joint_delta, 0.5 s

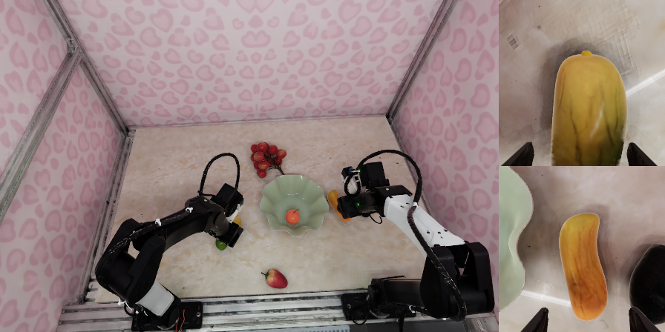R joints 4 75 45 -37 -5 -9, 289 -272 80, 38 10 -92, 25 -97 -1, 63. L joints -36 90 49 -39 -1 -2, 236 138 28, 14 -8 -99, -55 -84 0, 73. Camera -136 47 949, 57 0 -82, -4 -100 -3

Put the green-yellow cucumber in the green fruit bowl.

R602549719150458766515 L500514496542507510499
